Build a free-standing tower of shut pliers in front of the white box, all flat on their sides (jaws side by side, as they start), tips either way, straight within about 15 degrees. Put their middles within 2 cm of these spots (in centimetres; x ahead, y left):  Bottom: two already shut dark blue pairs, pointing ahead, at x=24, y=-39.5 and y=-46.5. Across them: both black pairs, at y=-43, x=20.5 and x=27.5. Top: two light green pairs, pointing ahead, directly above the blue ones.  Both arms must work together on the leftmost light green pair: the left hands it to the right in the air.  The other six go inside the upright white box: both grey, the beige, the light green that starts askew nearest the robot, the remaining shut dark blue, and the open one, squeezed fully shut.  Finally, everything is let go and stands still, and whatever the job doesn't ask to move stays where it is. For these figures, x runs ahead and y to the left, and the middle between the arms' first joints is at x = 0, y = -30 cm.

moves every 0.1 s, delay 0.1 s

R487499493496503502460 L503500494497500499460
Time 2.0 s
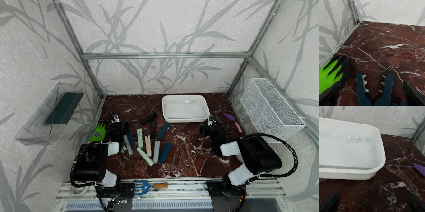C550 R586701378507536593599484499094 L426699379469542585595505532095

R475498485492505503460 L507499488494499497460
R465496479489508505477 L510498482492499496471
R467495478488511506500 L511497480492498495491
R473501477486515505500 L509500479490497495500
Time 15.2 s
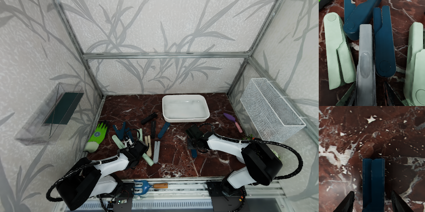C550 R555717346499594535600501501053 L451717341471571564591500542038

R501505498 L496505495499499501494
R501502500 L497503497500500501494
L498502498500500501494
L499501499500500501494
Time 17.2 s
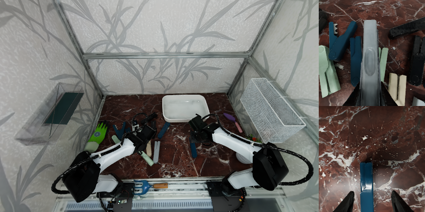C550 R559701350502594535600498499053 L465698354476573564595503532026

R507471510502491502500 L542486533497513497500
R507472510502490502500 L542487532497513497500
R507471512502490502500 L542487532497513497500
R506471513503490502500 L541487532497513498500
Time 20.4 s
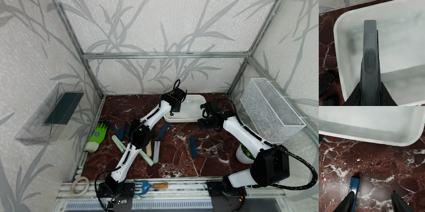C550 R569686365493591541598500518053 L524691405510583555598502479026

L504499502500503498500
L502500502
L501500502
L500500503
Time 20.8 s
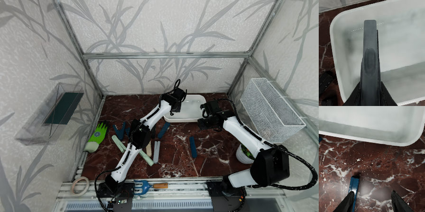C550 R569686365493591541598500518053 L526690405512583554597501477026

L499500502
L500500502
hold
hold
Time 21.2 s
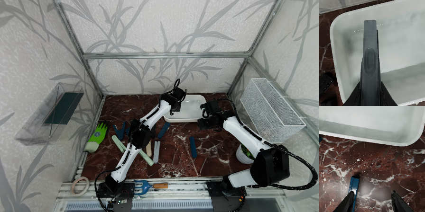C550 R569686365493591541598500518053 L526690405513583555597500477026

hold
hold
hold
hold
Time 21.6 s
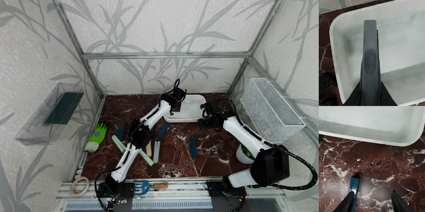C550 R569686365493591541598500518053 L526690405513583555597500477026

hold
L505512506
L509523512
L513535517
L514541518
L510535513
L508526510
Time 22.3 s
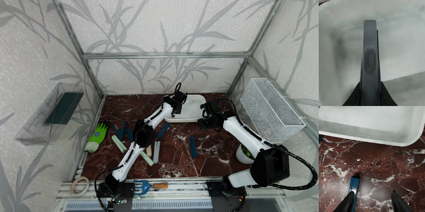C550 R569686365493591541598500518053 L528704409511584552597501477026

L506515508503499498500
L505513507503499498500
L504507505503499498500
L502506503
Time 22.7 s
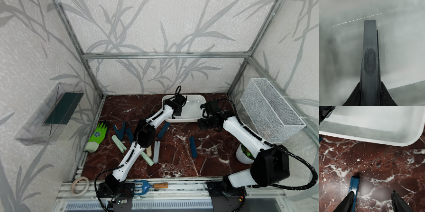C550 R569686365493591541598500518053 L530710411512584553597501477026

L501501502501500499519
L502495503502500499519
L501495502501499499512
L500496501
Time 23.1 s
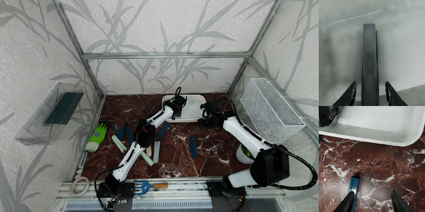C550 R569686365493591541598500518053 L530712411512583554597500477044

L500496500
L500496500
R494501501500502500500 L498483498
R487503502500505500500 L496469495
R481504503500507500500 L491457490500499500508
R479506506500508499500 L487449486500498500508
